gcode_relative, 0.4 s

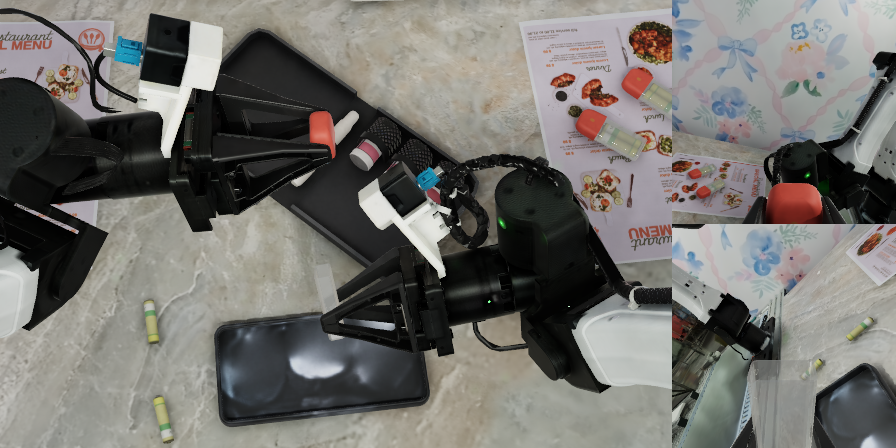R 200 -9 130, -16 98 -15, 69 1 -72, 25. L 278 11 304, 5 -99 12, -98 -3 20, 28. Camera 3 -4 850, 36 0 -93, 0 -100 0

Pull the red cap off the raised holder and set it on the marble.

T1 G91 G1 X-0.2 Y0.0 Z-0.7 A0.0 B0.0 C0.0 S0.0
T2 G91 G1 X0.3 Y0.1 Z0.3 A0.3 B0.0 C0.0 S0.0
